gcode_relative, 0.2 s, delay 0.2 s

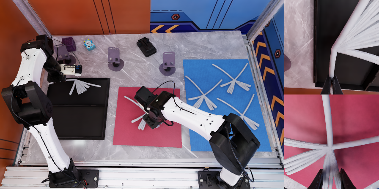R 246 -29 49, 7 6 -100, 67 -74 0, 29. L 440 411 66, 0 0 -100, -99 -14 0, 4. Camera 18 4 863, 40 3 -92, 1 -100 -2

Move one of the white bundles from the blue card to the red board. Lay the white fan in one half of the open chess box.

T1 G91 G1 X-0.8 Y0.0 Z-6.7 A0.0 B0.0 C0.0 S0.0
T2 G91 G1 X-0.1 Y0.4 Z-8.9 A0.0 B0.0 C0.0 S0.0
